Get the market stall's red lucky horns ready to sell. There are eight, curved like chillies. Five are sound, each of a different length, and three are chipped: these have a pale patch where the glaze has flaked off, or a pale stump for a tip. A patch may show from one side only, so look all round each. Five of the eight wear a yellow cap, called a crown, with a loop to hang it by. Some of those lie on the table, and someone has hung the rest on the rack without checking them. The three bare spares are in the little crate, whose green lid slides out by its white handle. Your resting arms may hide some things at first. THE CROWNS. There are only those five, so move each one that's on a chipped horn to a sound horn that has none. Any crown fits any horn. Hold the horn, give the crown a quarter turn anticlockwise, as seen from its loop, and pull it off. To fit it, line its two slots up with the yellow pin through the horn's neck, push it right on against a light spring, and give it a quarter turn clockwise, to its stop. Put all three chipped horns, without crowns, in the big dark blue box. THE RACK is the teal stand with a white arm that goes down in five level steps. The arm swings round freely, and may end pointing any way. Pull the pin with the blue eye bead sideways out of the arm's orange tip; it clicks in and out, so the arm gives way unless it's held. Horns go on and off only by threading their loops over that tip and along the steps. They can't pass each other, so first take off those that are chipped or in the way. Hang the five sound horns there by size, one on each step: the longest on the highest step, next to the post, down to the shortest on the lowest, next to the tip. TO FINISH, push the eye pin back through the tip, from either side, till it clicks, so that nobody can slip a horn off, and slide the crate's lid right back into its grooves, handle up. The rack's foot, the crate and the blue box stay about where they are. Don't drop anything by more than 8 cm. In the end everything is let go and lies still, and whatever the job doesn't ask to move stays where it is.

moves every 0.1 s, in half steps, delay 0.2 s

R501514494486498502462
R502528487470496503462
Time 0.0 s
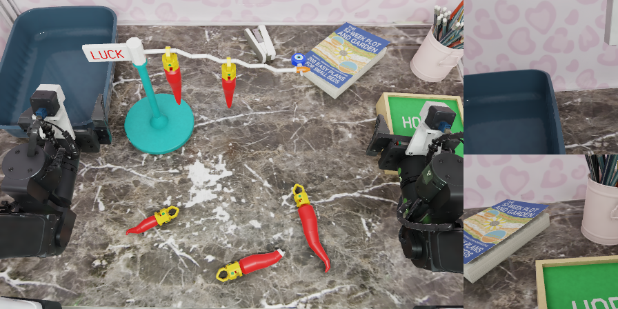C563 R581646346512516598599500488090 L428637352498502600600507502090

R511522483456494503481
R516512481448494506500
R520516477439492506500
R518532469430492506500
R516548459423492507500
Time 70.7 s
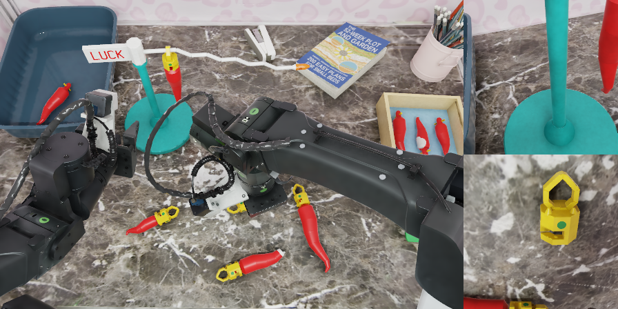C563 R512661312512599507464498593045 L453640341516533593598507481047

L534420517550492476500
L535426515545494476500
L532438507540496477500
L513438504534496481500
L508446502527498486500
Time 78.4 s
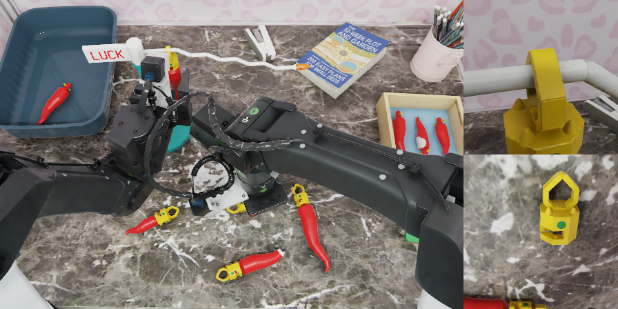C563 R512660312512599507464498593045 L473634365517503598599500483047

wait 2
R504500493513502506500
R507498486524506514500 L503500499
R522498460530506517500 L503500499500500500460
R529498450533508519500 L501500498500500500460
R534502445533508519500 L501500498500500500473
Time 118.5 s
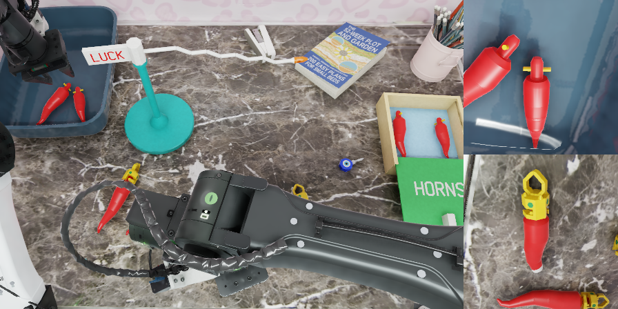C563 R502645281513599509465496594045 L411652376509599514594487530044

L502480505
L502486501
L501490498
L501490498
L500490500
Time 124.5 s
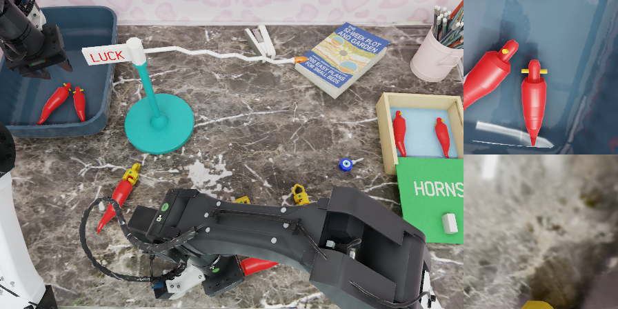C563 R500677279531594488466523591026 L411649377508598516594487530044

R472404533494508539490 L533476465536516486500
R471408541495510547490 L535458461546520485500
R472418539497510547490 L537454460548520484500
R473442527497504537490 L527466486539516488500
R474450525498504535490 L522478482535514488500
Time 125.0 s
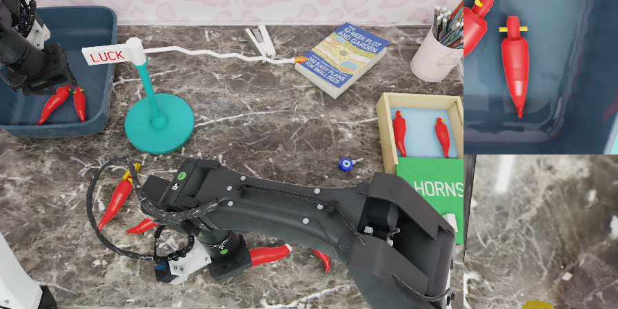C563 R500667283520596479469526591026 L416648365516596524595478522044

R475450528497506537490 L522486469533514487500
R475442532499508542490 L529490441532516485500
R476444531501508538490 L522478460529514487500
R473442531503508539490 L523472467530514488500
R473442531503506539490 L526478461531516486500
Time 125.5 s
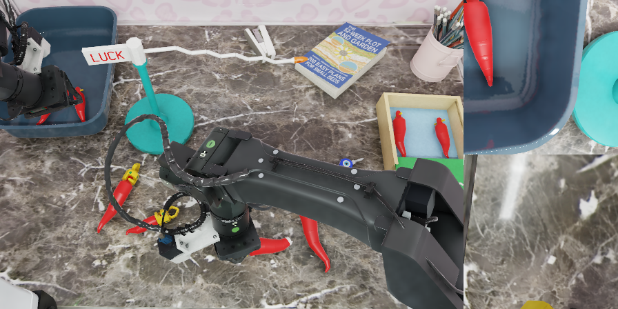C563 R500662287506596472471528592027 L422645354525589538594469510044

R474440534501508543490 L532492435528516485500
R476442531503506539490 L527488449524514487500
R474440534503508539490 L529480454527514486500
R472436533502508541490 L531482451529514486500
R472432538500510545490 L535488433529516483500
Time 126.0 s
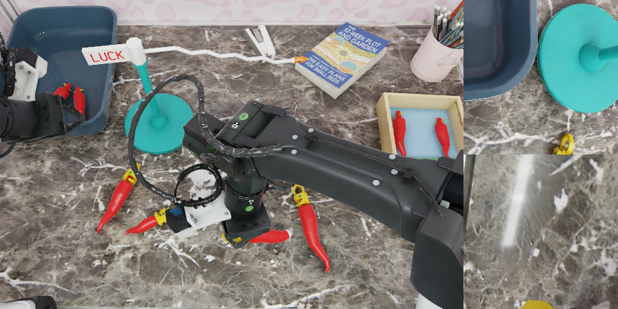C563 R500657292490594468474528592027 L427641342534581548592462499044

R473438531503508539490 L527488453524512487500
R475432537504510542490 L535480461529512486500
R474428539504510546490 L545482460532512485500
R472428538504510546490 L545488455530512484500
R475422546502512550490 L556480463534510481500
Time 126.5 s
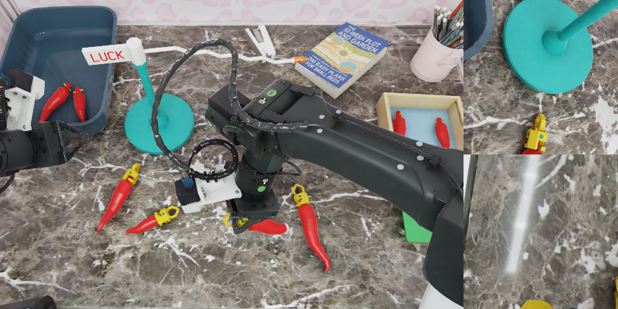C563 R500652297474590464477530593027 L433638330543570557589456487044

R474416548503512553490 L570476472538510481500
R474422539504510546490 L563484482531508482500
R475418541506510547490 L566478493533504483500
R473414540507510550490 L569474505535502484500
R475412541507510548490 L571480506532502485500
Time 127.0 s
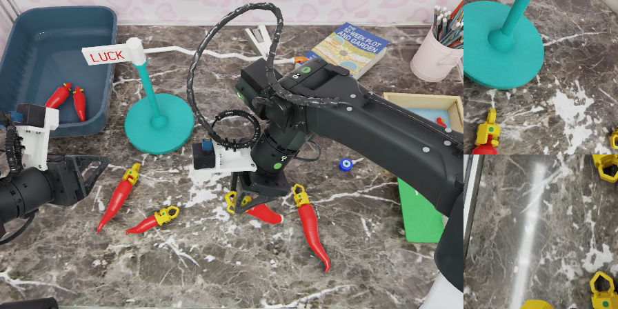C563 R500646304454581462482533593027 L444635319552554566584453472044

R475410546509512549490 L567478509533500483500
R478410545509512549490 L564468514537498483500
R477408547509512549490 L574464512539500484500
R478416536511508541490 L547468517531496486500
R480416537511508541490 L547464517534494486500
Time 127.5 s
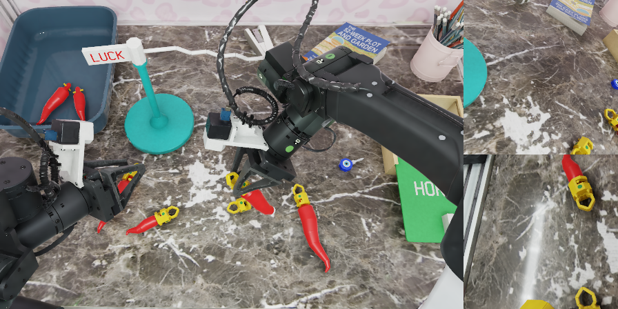C563 R499640311437569463484535592027 L461634315563538568576452456044

R481412539510510543490 L553466515537496483500
R481408547508512546490 L574470503539502484500
R483416539510510538490 L547470508532498485500
R485420535511510537490 L542456510536496482500
R484424532510508534490 L541452507536498477500
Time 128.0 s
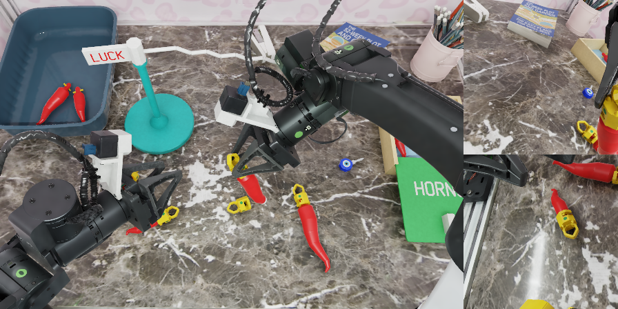C563 R499635316425556466486536592027 L476634313570525567570456444044

R487424531510508534490 L552456499535504479500
R490428529510508529490 L544466497531504482500
R492434525511508528490 L528464498529500483500
R493440519511504523490 L520462496526500484500
R493444514513504520490 L514472498521502488500
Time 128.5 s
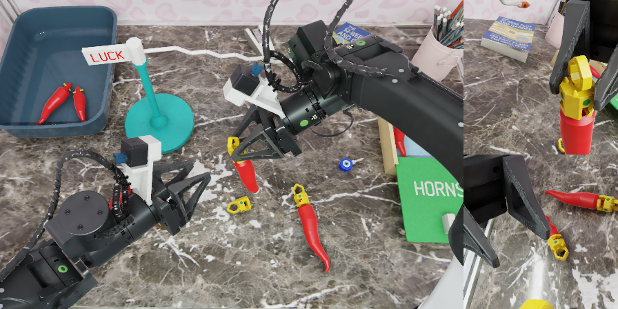C563 R499630321417547469487537592027 L487633313573514566565459436044

R494444513514502518490 L511486496514502494500
R496448513514502516490 L509494495511502496500
R496448512514502516490 L511496492511504496500
R496450512514502516490 L510502494508504497500
R496450512514502516490 L510504494507502499500
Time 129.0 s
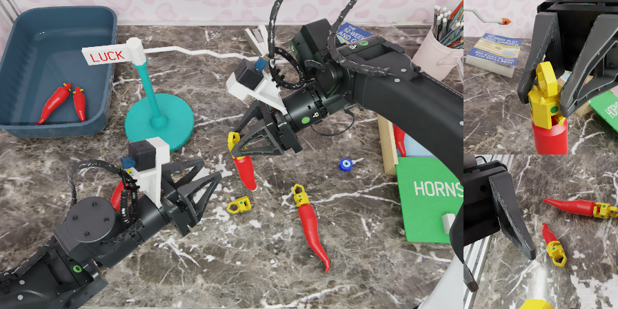C563 R499629322415544470488538592027 L491631312575506565562461432044

R495450511515502514490 L505498494508502497500
R495450511515502514490 L500494496508502497500
R494452508515502514490 L496494498508500497500
R494452508515500514490 L496496498508500497500
R495450506515500514490 L496496500506498496500
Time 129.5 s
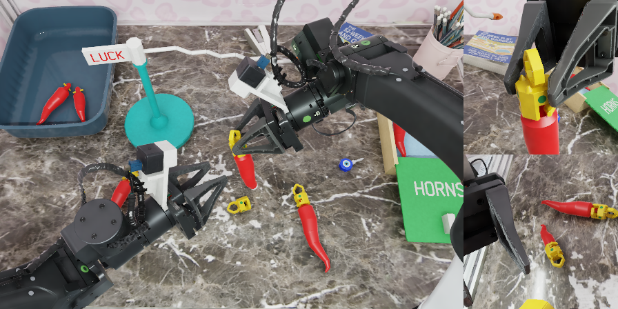C563 R499629323414543471488538592027 L493632311577506564561461431044

R494448508515500514490 L496498500505498498500
R495450506516500512490 L495498497
R496460507513500511490 L496498498
R496474507508500506490
R497490505
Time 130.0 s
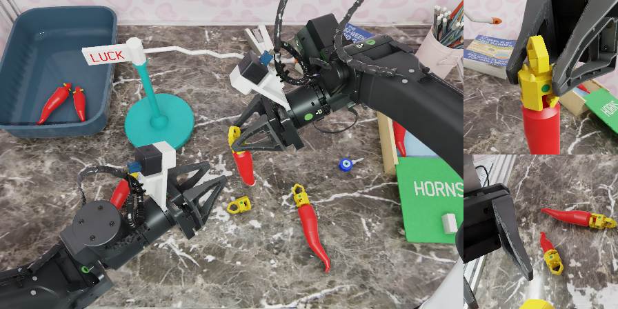C563 R499625323413541473487534593027 L493632311577504564561462430044

hold
R499504502
R500506500
R500504500
R500506500
R500506500
R500506500
R500504500
R500504500
R500504500
R500504500 L507504512498492504500
R500504500 L514504525497484505500
R502504501 L528498534497482505500
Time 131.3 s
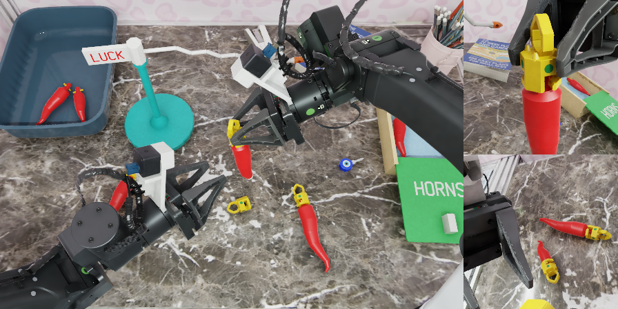C563 R498622324412539474486531594027 L493631311576503565561463430044

R500504500 L536482540499484502500
R499504502 L528476534501488498500
R499504502 L523482529501492498500
R501504503 L522488524501494498500
R501504503 L524488523
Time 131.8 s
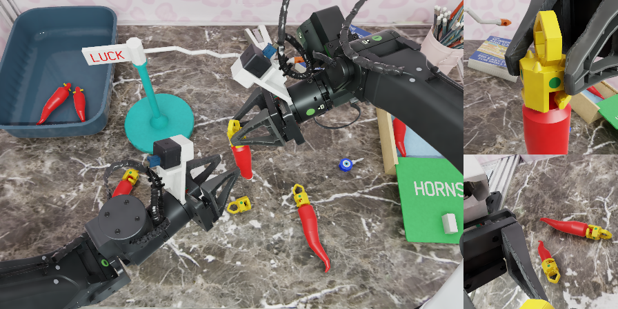C563 R498622324412539474486531594027 L498632315571507570567463435044

R499506502 L523482520
R500504500 L519478516
R500504500 L517478515
L518480518
L519480520
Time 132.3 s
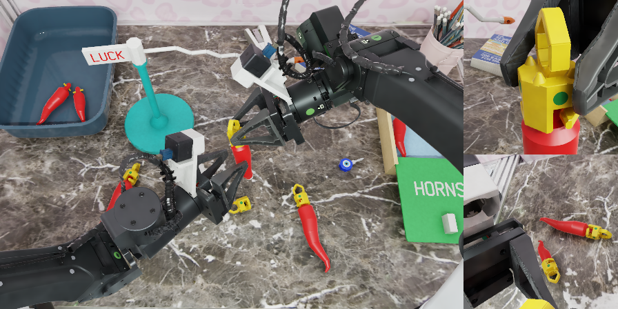C563 R498622324412539474486532594027 L501633318570509571569464437044

L519478520504500496500
L514474516505500494500
L510474512505500494500
L506476510504500496500
L506478510504500496500
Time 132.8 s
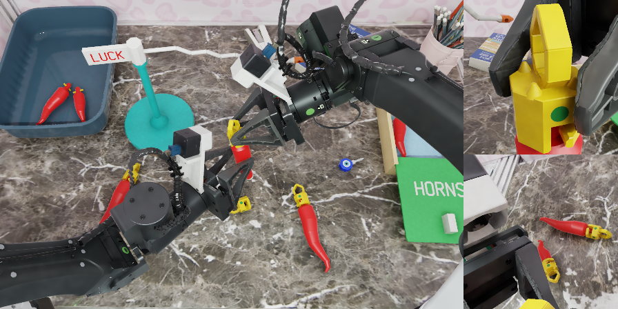C563 R498623324412539474486532594027 L503634320570510571569464437044

L506478510504500496500
L506478510504500496500
L505482507
L502490505
L501496503
hold
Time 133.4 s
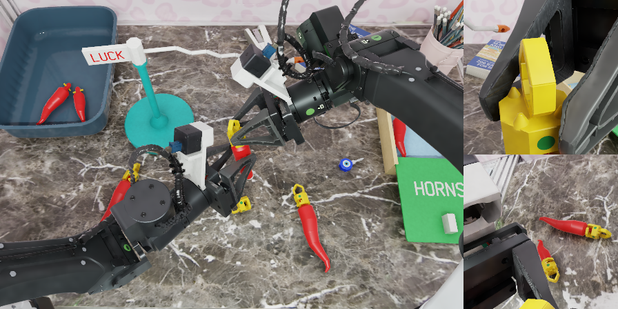C563 R498623324412539474486532594027 L504632320570508571568464436044

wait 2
L500498500501500498460
L500498500501500498460
L504498497501502498472
L502496496499500497472
L502498496499500497472
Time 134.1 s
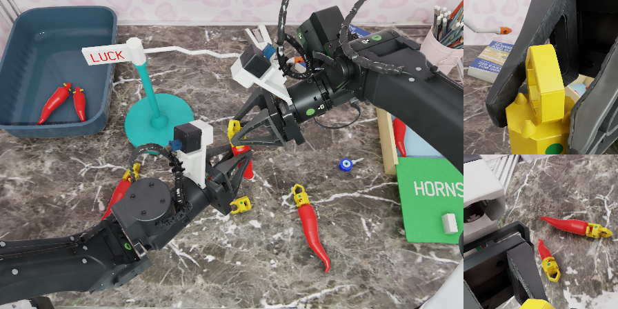C563 R498623324412540474487532594027 L504632321570507571569464437028

hold
hold
R500500500500500500514
R500500500500500500512
R500500500500500500511
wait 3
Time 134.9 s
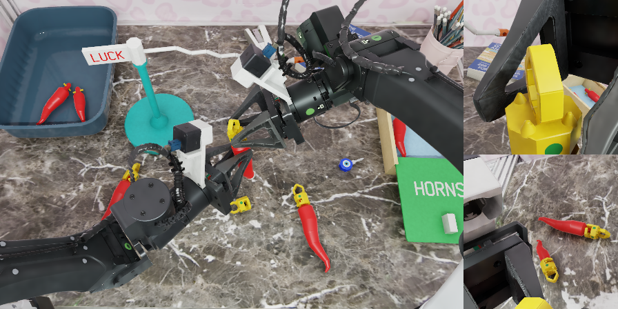C563 R498623324412539474487531594038 L504631321570507571568464437028

R518496495498498499500
R534492490496496498500
R551480496
R559468507
R548464515501498503500
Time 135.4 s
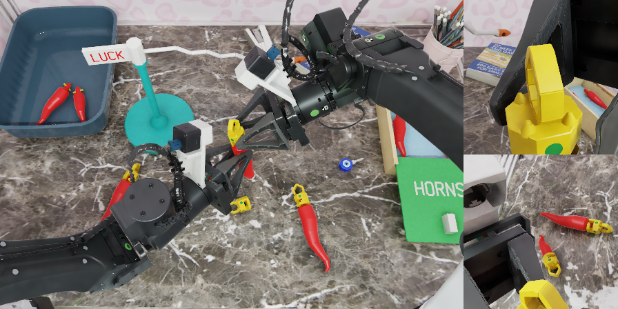C563 R501623324412540474487533594038 L504631321570506571568463437028

R536470518503500504500
R519472498504506504500 L487504500500490509490
R507470486507512504500 L474504498504478515490
R506456456514520503500 L469494482507470521490
R510434440525528503500 L462482468510466525490
